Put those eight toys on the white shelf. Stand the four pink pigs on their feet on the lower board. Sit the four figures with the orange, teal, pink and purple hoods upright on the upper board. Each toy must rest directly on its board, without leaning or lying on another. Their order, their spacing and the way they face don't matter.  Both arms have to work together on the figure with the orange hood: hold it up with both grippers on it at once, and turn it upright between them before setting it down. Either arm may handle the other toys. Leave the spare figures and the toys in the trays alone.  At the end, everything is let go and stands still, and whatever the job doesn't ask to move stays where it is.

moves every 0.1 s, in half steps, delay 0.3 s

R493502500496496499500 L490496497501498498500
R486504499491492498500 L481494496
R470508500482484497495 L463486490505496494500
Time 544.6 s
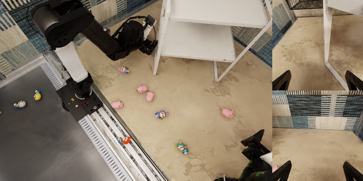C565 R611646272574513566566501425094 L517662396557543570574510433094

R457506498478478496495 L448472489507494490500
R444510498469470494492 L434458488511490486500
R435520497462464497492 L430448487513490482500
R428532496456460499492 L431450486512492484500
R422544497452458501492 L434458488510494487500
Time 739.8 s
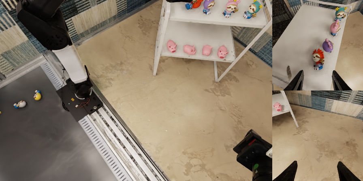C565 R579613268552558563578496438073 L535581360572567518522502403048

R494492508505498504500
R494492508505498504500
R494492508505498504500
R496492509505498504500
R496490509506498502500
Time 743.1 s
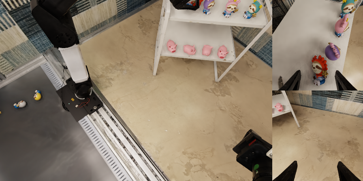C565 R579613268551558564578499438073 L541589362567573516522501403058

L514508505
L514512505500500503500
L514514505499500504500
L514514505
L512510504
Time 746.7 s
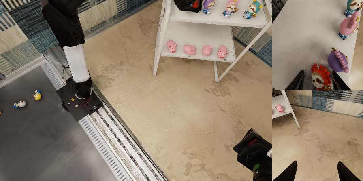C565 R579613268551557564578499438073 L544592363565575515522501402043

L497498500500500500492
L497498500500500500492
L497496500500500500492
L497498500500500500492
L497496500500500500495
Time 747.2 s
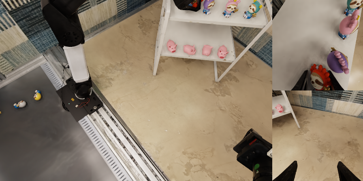C565 R579613268551557564578499438073 L544593363565575515522501402030

L497496500500500500495
L490488500501500496506
L484478498502500494500
L472460491503500490500
L458444486506500485500
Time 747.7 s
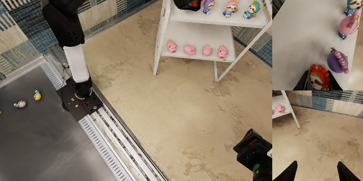C565 R579613268551557564578499438073 L544593363565575515522501402029

L448436469506504482500
L442436454506508482500
L452452434505514484500
L460472423503518490500
L479490447502512494500
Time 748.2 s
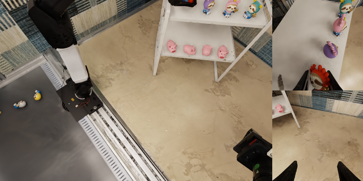C565 R579613268551557564578499438073 L537585358570569516520502402029

L496506452501508496500
L505524449500504497500
L508522456
L517524460498496493500
L526526469497490490500
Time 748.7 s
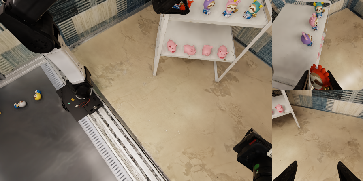C565 R579613268551557564578499438073 L532585345573568509509503400029

L530538467497488490500
L538544466497488490500
L542544474496486489500
L544544478497486488500
L534522488495486486500
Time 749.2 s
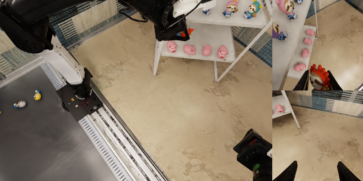C565 R579613268551557564578499438073 L535597334571571506506503400029

L536526489497486488500
L540532490497486488500
L543552482496488492500
L536542489496490492500
L542546491496490492500
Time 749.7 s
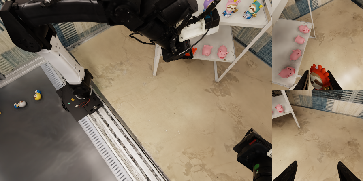C565 R579613268551557564578499438073 L540608329571570509510502401029

L543552492496488492500
L547568487496490495500
L540554490495490496500
L541554496496490495500
L542552497496490492500
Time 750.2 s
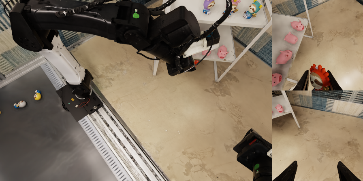C565 R579613268551557564578499438073 L544621325570570510513502401029

L546568495496490495500
L538556496498492496500
L540558497496492495500
L540558500498492493500
L544570501496490495500
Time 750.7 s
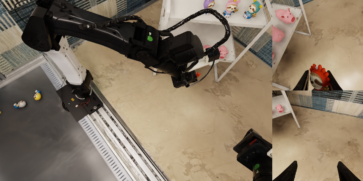C565 R579613268551557564578499438073 L550635323569572511515501401029

L536560502498492496500
L533560502496492495500
L534560505498492493500
L538568506498490493500
L530558507498492496500
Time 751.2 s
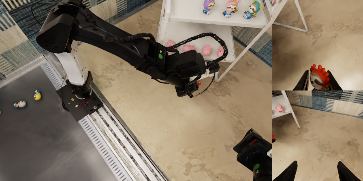C565 R579613268551557564578499438073 L555649322568572512517500401029

L526550509498492496500
L524536511498492493500
L523536510498492493500
L517540510498492496500
L514536508498494499500
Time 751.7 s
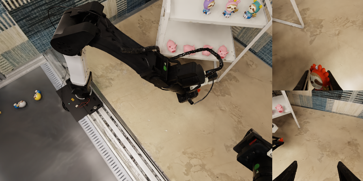C565 R579613268551557564578499438073 L558659322568572512518500402029

L513524510498494499500
L510520510498494499500
L508520509498494499500
L507524510498494499500
L504530511498494499500
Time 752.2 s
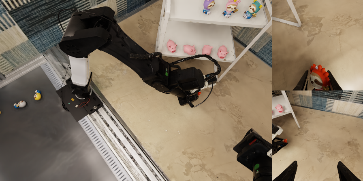C565 R579613268551557564578499438073 L560665322569572512518499402029

L503530510500494500500
L504524511500494500500
L504516511498494499500
L504510511498494499500
L504510511499494502500
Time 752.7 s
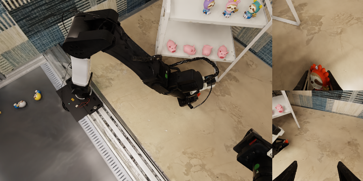C565 R579613268551557564578499438073 L560668321569571512518499402029

L504510511499494502500
L503510512499494502500
L503510510499494502500
L504510511499494502500
L503510512499494502500
L503510510499494502500
L504510511499494502500
L502510511499494502500
L504510511499494502500
L503510510499494502500
L504510511499494502500
L503510512499494502500
L503510512499494502500
L503510510499494502500
L502510511499494502500
L503510512499494502500
L503510512
L503510510
L503510510
L503510510
L504510511
L503520510499496504500
L502528507501498506500
L502524507
L504522508501496506500
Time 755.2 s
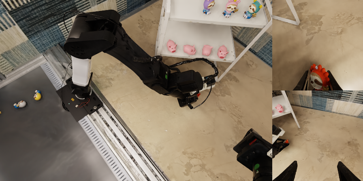C565 R579613268551557564578499438073 L560669321569571512519499402029

L507518508
L508520509
L510518510500496503500
L510514510
L511512508499496502500
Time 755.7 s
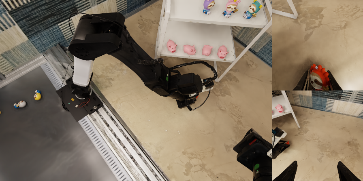C565 R579613268551557564578499438073 L560673322566574513519500402029

L513506510
L513500510
L514496508
L514496508
L514496508
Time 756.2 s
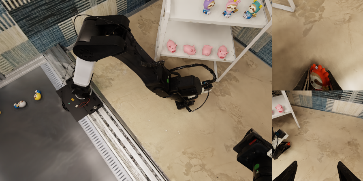C565 R579613268551557564578499438073 L559676322564576513519501402029

L514496508
L511498508
L511498508
L510498507
L508498506
L508498503
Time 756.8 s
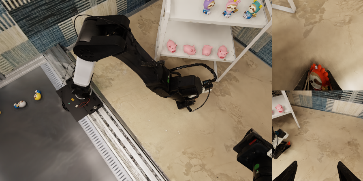C565 R579613268551557564578499438073 L560676322564575513519501402028

L506498505
L506500502
L504500501
L504500501
L504498501
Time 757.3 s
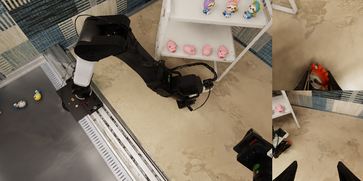C565 R579613268551557564578499438073 L560676323564575513520500402028

L504498501
L504498501
L504498501
L504498501
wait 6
L499500502500500500532
L499500502500500500532
L500502500500500500519
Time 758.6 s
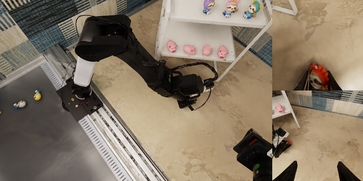C565 R579613268551557564578499438073 L561676323565575514521500402028

L498502499
hold
hold
L498490499
L498478499499500494500
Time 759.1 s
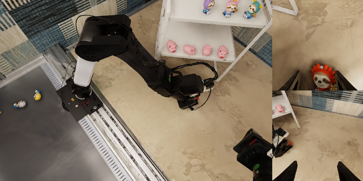C565 R579613268551557564578499438073 L561676323565575514521500402059

L493456500499500492500
L487434500498500489500
R497508510498504503500 L473410502498500489500
R494518518496506509500 L458400503499502492500
R494520521496506509500 L453424503
R494530528492512514500 L440442503499502504500
R492534534491518516500 L428454503500502513500
R490534540491520516500 L420456503501504516500
R490536543491524518495 L418448503499504514500
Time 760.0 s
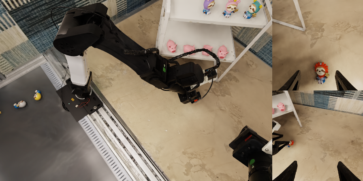C565 R577616272548561562578502438073 L559657323571569513521497402059

R491540546489528522495 L416446502499504514500
R489544549488530523494 L417448501500504517500
R486552549486530525493 L417444501500504517500
R484554545484532525494 L420438500499504514500
R483554542484530525500 L423434500499504512500
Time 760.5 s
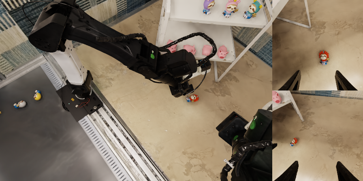C565 R573626284543572554573507432068 L546646325567573513521498402059

R482554544484530525495 L420434500498504513500
R480558543484528525495 L420436500499504514500
R478556543481528526500 L420440500499504514500
R475560544480526527500 L416442502500504517500
R471562546478524529500 L414442501500506517500
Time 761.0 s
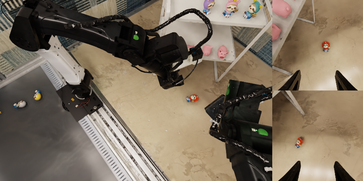C565 R569637296537583541560512421059 L535633326563577512520498402059

R467564540478522529500 L414442501498506516500
R464566538477522530500 L418448499499506514500
R462566537476522532500 L422456501499506514500
R464562535477520530500 L428462499501504516500
R470548513480516523500 L444478498500504513500
